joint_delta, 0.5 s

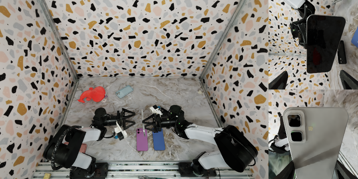R joints 32 82 27 37 -59 76, 199 -8 179, -4 99 -15, -1 -15 -99, 71. L joints -20 83 20 63 66 86, 226 60 195, 8 -100 0, -9 -1 -100, 93. Camera -136 61 893, 64 -1 -77, -1 -100 1

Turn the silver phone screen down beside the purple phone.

R553477586216601381489 L539272433230394332501
